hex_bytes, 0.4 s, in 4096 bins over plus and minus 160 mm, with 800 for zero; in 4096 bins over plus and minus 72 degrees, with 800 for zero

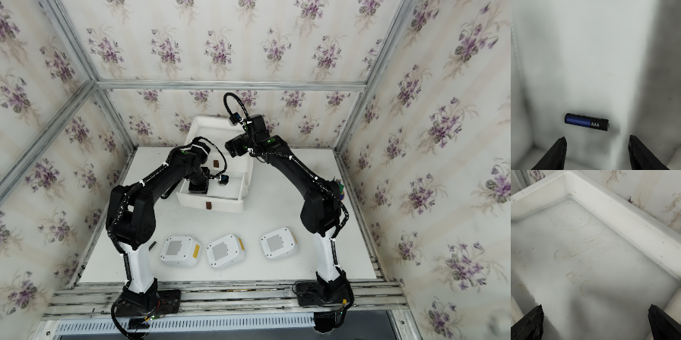R -56 611 660, -51 55 67, 77 -7 64, 89. L -190 765 541, 8 97 25, -2 25 -97, 51. Camera 882, 3 77 64, 100 -3 0

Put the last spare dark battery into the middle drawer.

8008008008008008000F46C18334D98577F6768795
